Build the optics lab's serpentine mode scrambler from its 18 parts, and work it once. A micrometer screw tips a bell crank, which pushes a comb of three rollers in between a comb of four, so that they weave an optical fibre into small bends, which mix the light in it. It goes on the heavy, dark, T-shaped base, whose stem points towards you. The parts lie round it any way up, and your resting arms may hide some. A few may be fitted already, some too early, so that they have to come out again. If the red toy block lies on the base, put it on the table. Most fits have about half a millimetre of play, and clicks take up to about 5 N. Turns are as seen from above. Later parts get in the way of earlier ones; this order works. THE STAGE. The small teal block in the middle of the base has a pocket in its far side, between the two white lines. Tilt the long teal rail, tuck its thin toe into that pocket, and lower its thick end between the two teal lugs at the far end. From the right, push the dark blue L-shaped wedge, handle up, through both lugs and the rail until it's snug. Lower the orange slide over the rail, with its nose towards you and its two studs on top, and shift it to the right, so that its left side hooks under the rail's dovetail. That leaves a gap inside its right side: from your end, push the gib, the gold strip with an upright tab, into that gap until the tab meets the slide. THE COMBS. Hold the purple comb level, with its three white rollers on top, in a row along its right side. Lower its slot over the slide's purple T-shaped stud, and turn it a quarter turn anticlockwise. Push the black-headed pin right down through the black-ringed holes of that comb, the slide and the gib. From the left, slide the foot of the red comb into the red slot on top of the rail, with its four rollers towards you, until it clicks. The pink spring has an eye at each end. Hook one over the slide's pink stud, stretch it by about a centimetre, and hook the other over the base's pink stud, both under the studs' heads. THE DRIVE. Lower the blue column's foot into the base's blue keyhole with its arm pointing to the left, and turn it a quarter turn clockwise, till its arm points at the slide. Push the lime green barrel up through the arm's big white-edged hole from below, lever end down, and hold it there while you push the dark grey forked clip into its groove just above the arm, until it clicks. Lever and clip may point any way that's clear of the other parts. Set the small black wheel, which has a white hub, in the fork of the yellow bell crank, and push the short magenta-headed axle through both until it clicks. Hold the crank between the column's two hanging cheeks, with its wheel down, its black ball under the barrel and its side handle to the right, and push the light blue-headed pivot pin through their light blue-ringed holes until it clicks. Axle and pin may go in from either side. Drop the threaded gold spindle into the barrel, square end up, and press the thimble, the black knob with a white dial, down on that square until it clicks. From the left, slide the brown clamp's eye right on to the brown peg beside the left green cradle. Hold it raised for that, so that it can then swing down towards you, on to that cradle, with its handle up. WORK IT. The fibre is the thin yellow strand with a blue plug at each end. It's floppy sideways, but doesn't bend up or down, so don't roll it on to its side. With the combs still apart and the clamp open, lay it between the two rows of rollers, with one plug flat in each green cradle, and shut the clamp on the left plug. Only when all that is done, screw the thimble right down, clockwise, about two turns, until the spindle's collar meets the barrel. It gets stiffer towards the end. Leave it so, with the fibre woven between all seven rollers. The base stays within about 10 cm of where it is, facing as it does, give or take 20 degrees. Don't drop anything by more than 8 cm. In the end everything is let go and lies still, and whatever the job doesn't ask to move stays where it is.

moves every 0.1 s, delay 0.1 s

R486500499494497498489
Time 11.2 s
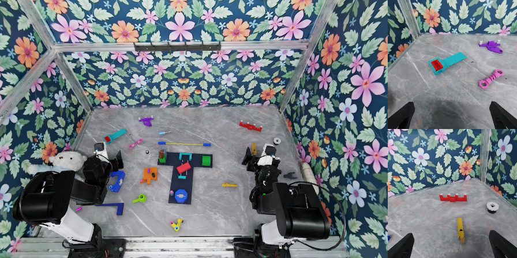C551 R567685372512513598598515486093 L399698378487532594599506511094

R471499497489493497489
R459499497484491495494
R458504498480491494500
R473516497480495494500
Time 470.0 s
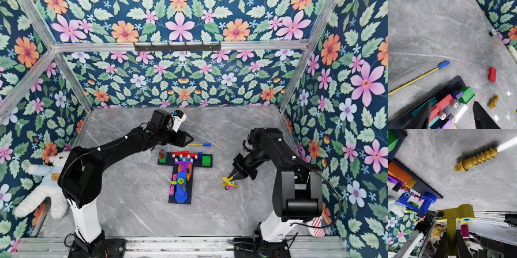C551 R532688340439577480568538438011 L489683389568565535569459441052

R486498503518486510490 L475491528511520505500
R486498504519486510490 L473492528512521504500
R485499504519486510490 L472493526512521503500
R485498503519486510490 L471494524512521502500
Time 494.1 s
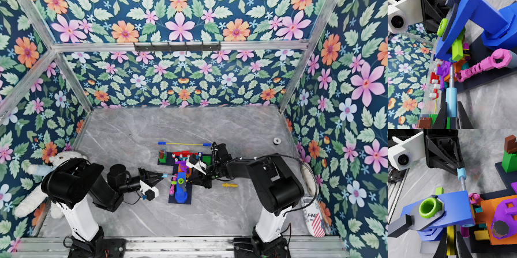C551 R490703343412546488506534594011 L462703350589525538496587452013

R501503499
R501502499
R501502499
R501502499
hold
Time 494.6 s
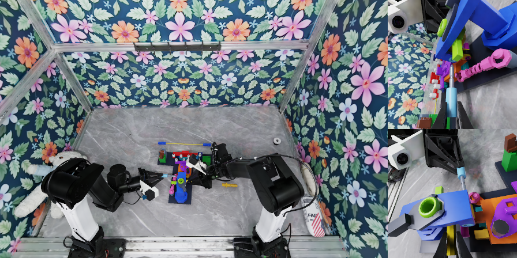C551 R490703342412547488506534594011 L462703350589525538496587452013

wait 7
L502500500
L504500499
L505500499499501500490
L505500501
L503501502
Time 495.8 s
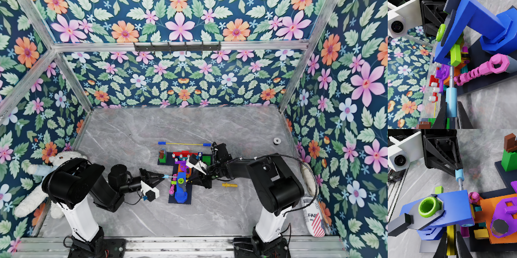C551 R490703343412547488506534594011 L464703349590525536495588452013

L502501501
L501502501
L500502502
L500502502
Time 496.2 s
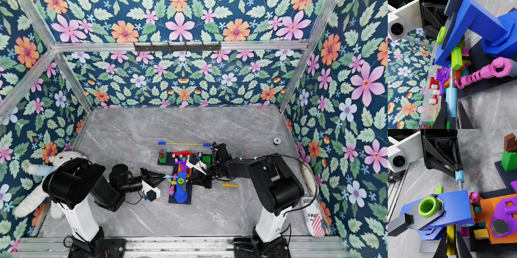C551 R490703343412547488506534594011 L465703349590524535495588452013

L501502502
L501501502
L501501502
L501501501
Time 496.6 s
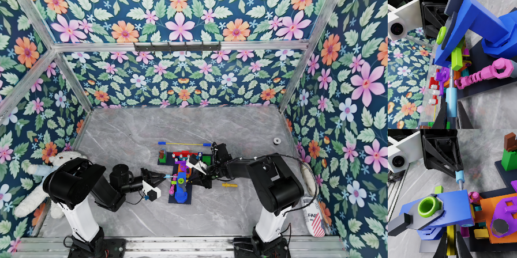C551 R490703343412547488506534594011 L465703349590525536495587452013

L502502501
L502501501
L502501501
hold
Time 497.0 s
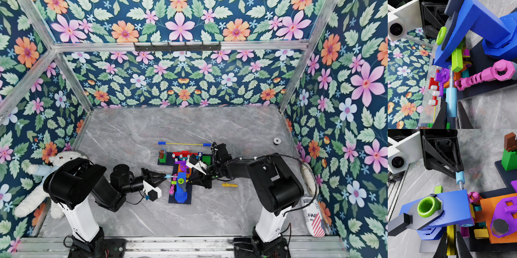C551 R490703343412547488506534594011 L466703349590525536495587451013

hold
hold
hold
L502501501
L504501500
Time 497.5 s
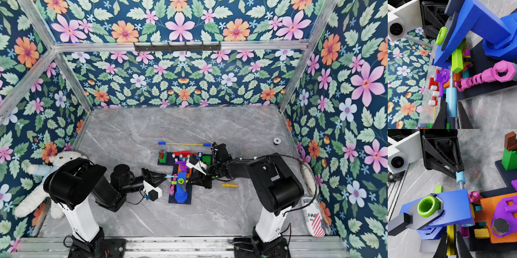C551 R490703342412547488506535594011 L466703349590525536495587451013

L506501500500500499490
L507500500
L508500500
L508499499501501499490
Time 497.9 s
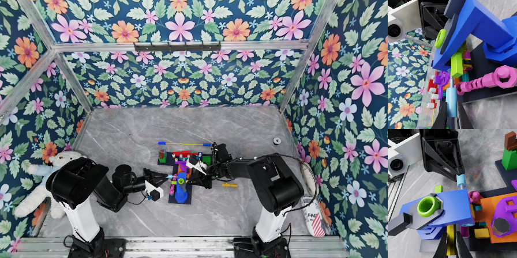C551 R490704342412547488506535594011 L468704349590525536496587450013

L506498499
L504498499
L504498499
L504498499
L504498499
L504498499
L504498499
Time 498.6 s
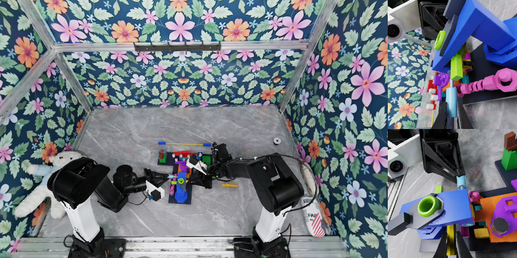C551 R490703342412547488506535594011 L468704349590525537496587450013

L504498499
L504498499
L504498499
L504498499
L504498499
L504498499
L507496497502504499490
L510495494502506498490
L513494494502506498490
L515494494502506498490
L518494494502506498490
L520494493502506498490
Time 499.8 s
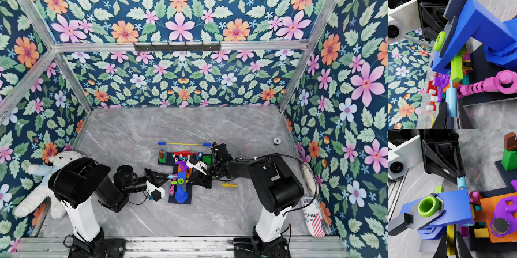C551 R490703342412546488505535594011 L471703349590525535495587451013

L513495493501504497490
L511494493501504497490
L512494493501505497490
L512494493502505498490
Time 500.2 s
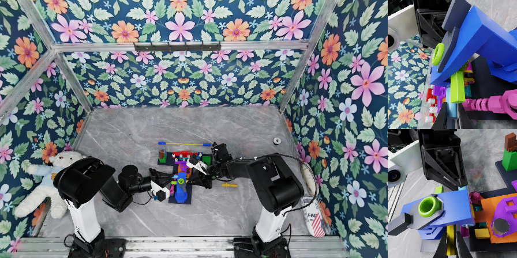C551 R490703342412546488505535594011 L474704349590524535495587451013

L509494493502505498490
L508494493502505498490
L506495495501504498490
L504496497501502498490
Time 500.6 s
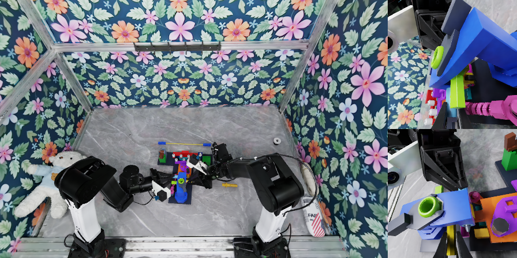C551 R490703342412546488506535594011 L475704349590525535495587451013

L501497499501501499490
L500498500501500499490
L499499501501499500490
hold
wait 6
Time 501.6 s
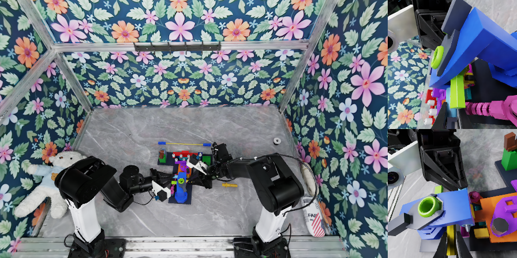C551 R490703342412547488506535594011 L475704349590525536496587451013

hold
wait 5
R500500500500499500514 L499499501500500500514
R500500500500499500511 L499499501500500500507
R499500500500500500508 L499499500500500500505
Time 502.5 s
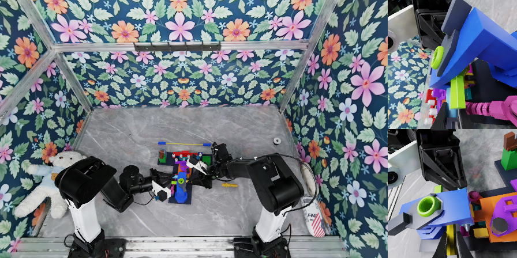C551 R490704343413548489507534594022 L475703349590524536496588452023

R498497498
R498496498 L499502499
R499496499 L499502499
R498496499 L500502499
R498496499 L500502499
R498496498 L500502499
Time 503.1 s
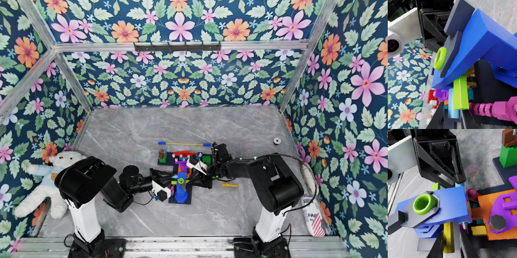C551 R490704343413548489508534594020 L475703349590524536496588452020

R499496499
R499497500
R502496501 L496500499
R505495501 L493499499500499500500
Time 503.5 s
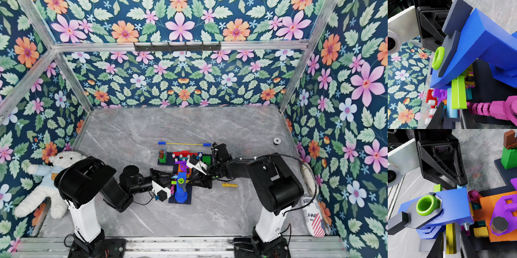C551 R490704342412547488506535594020 L475703349590525536496587451020

R508494501 L491498497
R510492502 L489499495
R514489503 L486498493
R516486503 L484497491
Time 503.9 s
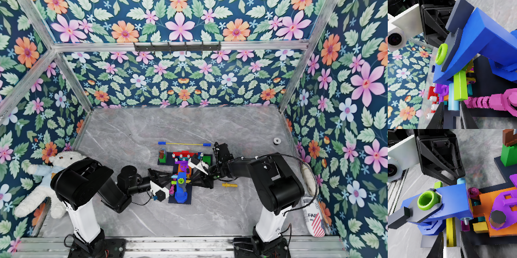C551 R493704343413547488507537593020 L472702348589524537497587451020

R525480503502501500500 L480491489
R532476502502502499500 L478486487498502501500
R534475499500507498500 L490476488495502502500
R532477495498510496500 L504471490490502504500
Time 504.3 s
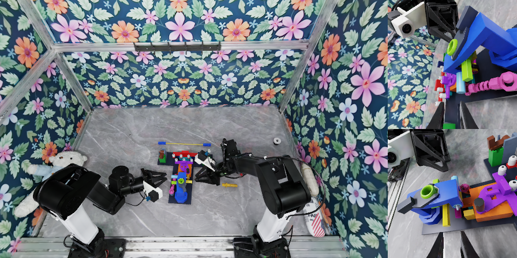C551 R501698346412547494512534593020 L465695347589522540499589454020

R530481491496511495500 L514475491485502505500
R530489488493513494500 L520481494480500508500
R530496488490515492500 L520491496475497510500
R529499488489517491500 L520493496473495511500
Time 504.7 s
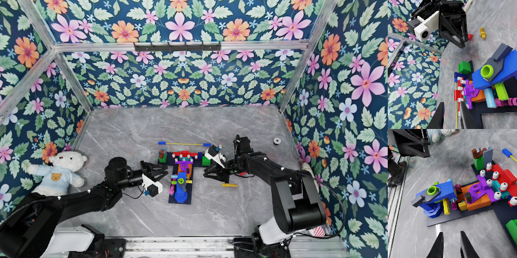C551 R509690346412548504523534591020 L473679345590525535495586450020

R521502490491513492500 L511503498478494509500
R522502491491514492500 L513502499478493509500
R525502492491516492500 L519500499477493510500
R528501492491517492500 L523490502479493509500
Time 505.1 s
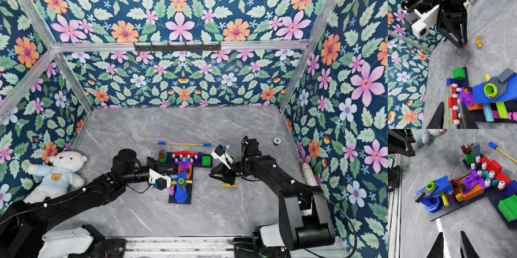C551 R515688344416552513536537586020 L479675344587538531490575435020

R531499492491519491500 L530491503478493509500
R533499491490521491500 L530501502475492512500
R528503491490518492500 L523511502478493511500
R529503490489519492500 L525515501477493511500
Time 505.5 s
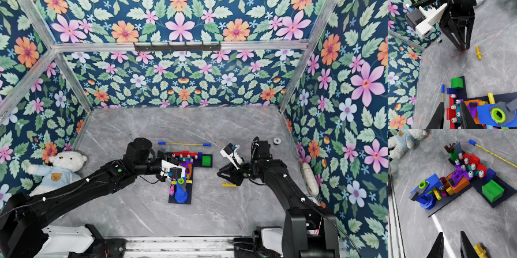C551 R524684344422557526552538576020 L491667344584548526487563423020

R532503490488521491500 L528519501476492512500
R527504490490518492500 L524516502480493509500
R528502490491518492500 L526520500481494509500
R529502491490519492500 L526526500480494509500
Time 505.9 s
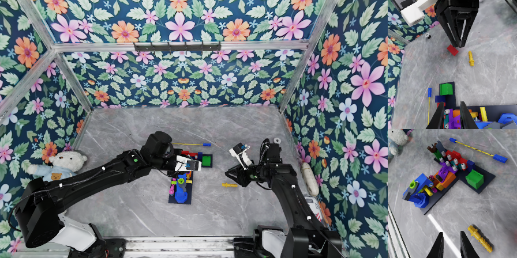C551 R530682343429562534566540564020 L500670343578560519486546413020

R528502492490518493500 L527524502482494508500
R528499493491517492500 L528530501483494508500
R528497494492517492500 L526534499483494508500
R529495495494518492500 L529536501483495508500
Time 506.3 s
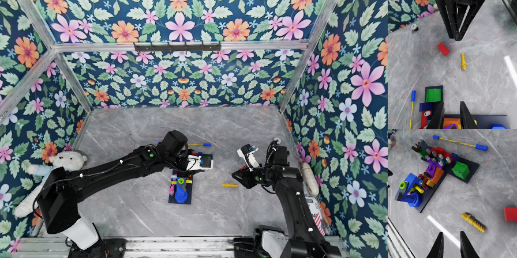C551 R538682341438568540577541549020 L509676344573568512487531406020

R529495494494518492500 L528540502483495508500
R529495493493519492500 L526543501484495507500
R530495494493519492500 L525544499484496506500
R532494494493520491500 L524546498486496505500
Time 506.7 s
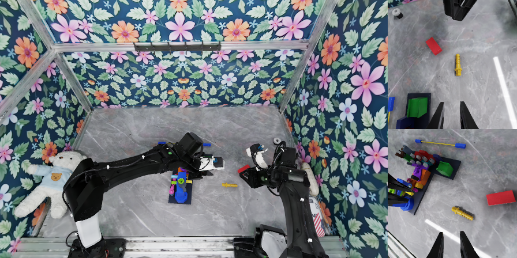C551 R545680341449572546586539534020 L517688345567574505489516402020

R533495493493520491500 L523547498487497504500
R530495493493519492500 L520543497489498503500
R534495491492521491500 L521538498492499501500
R537494490492523491500 L523532499494499499500
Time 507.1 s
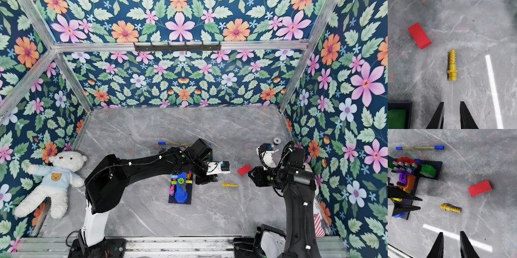C551 R553678340461577550592536516020 L522702344561579498492504400020

R530495492494518492500 L520521500496500498500
R528496492494517492500 L515513500498500498500
R526497492494516492500 L510506500
R527496492494517492500 L509504500
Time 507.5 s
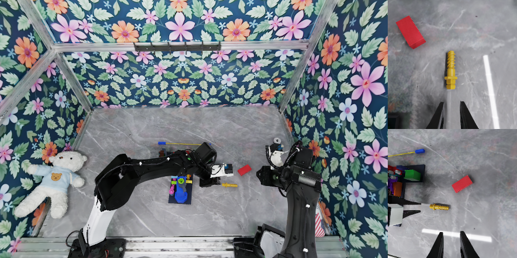C551 R561677339473581552595532499020 L525706344561579497492502400020

R524496493495515493500 L508505500
R521496493496513493500 L507505500
R519497494496511494500 L506505500
R518497494496511494500 L503506499
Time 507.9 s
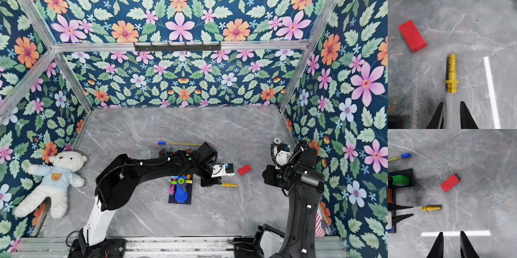C551 R566676338482584551595528488020 L526706344562578497492503400020

R518497494497510494500 L502504499
R518498494497510494500
R518498495497510494500
R514497496497508495500
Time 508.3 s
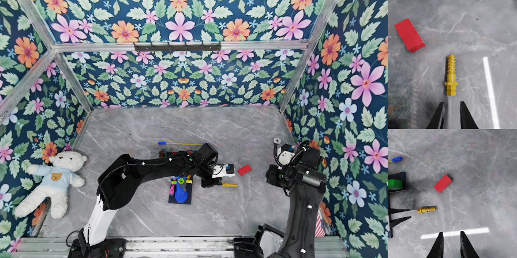C551 R569676337487585551595526481020 L527707344563578496492502400020

R511497496498506495500
R509497496498505496500
R509498496498504496500
R508498496498504496500
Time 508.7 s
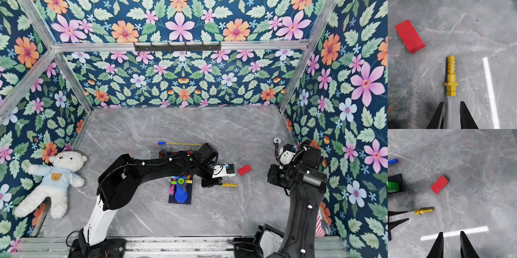C551 R570676337489586550594525478020 L527707344563578496492502400020

R508498497498504496500
R507498497499503497500
R504499498
R502500499
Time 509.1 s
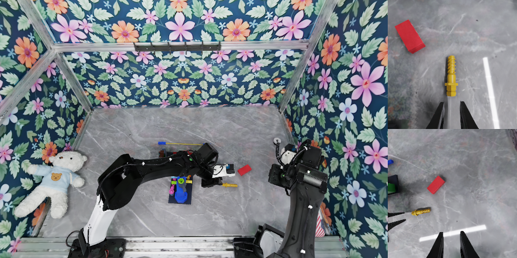C551 R572676337493587549594522475020 L527707344563578496492502400020

hold
hold
hold
hold
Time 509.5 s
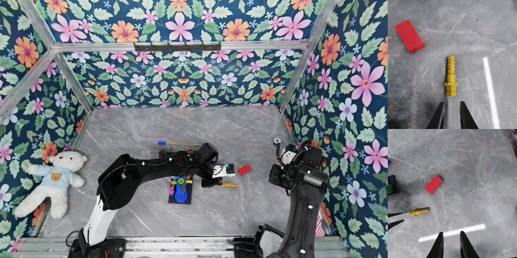C551 R572676336494587549594521474020 L527707344563578496492502400020

L502503501499499500523
L505506501499499499523
L508510501499499499512
L509512500
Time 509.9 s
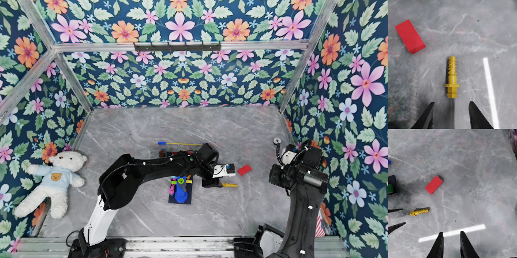C551 R572675336494587549594521474020 L528709344563578496493501400042

L511511499
L511509500
L509506501
L506503502
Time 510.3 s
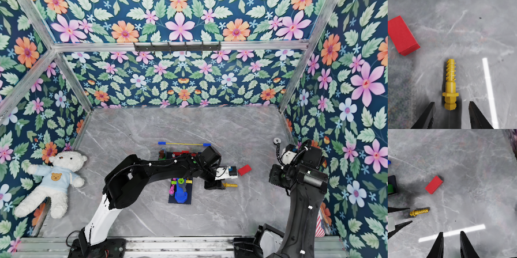C551 R572675336494587549594521474020 L531713344563578495492500400042

L505503502
L506504502
L507506501
L506508501
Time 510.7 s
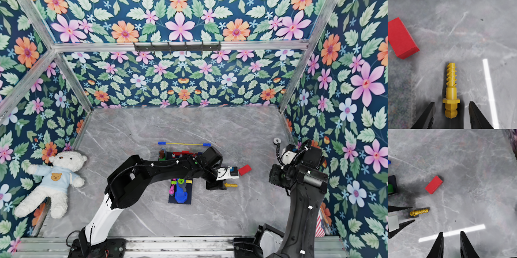C551 R572675336494587549594521474020 L532714344563577495492500400042

L504505501
L502502502
L501500503
L501499503
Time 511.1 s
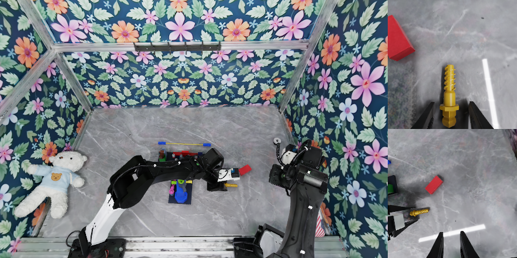C551 R572675336494587549594521475020 L533715343563577495492500400042

L501499503
L501499503
L501499503
L500500503
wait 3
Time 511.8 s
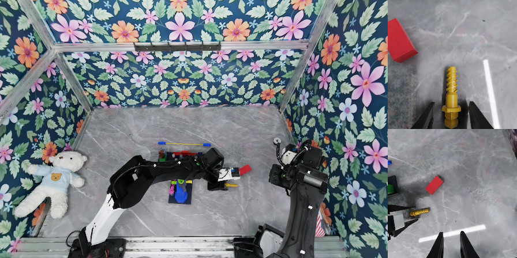C551 R572675336494587550594521475020 L533715344564577496493501400042

hold
hold
L500501500500500501469
L500501500500500501469
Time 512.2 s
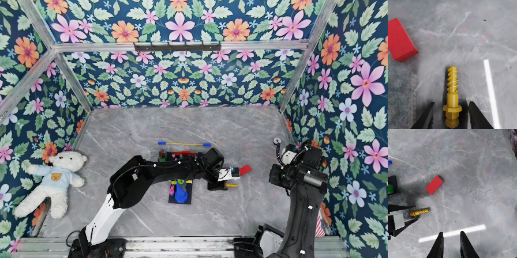C551 R572675336494587550594521475020 L533715344563577496493501400028

L499501500500500501483
L499501498499500501492
L499501498499500501492
L499501498499500501492
L499501498
L499501498
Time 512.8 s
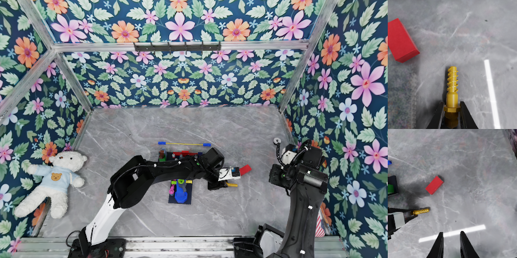C551 R572675336494587550594521475020 L534715344563577497493501400020

L499501499
hold
hold
hold
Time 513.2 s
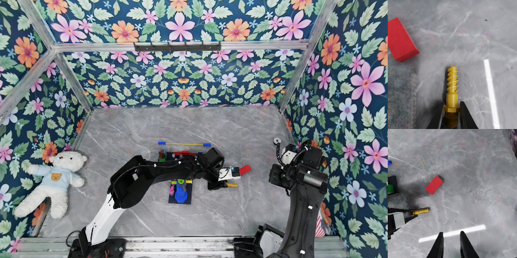C551 R572675336494587550594521475020 L533715344563578496493501400020

hold
L499489499
L498478499501501501490
L491467498505505506490
L485457499511510510490
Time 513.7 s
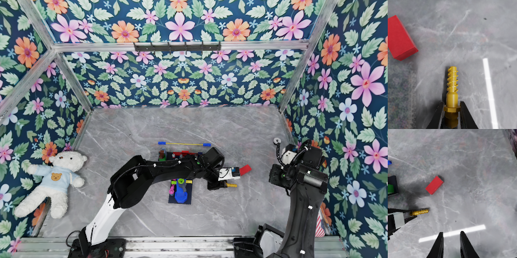C551 R572675336494587550594521475020 L532714344560580495493499400020

L480451499515514512490
L475448498518517514490
L471450498519518515490
L468455497519518517490
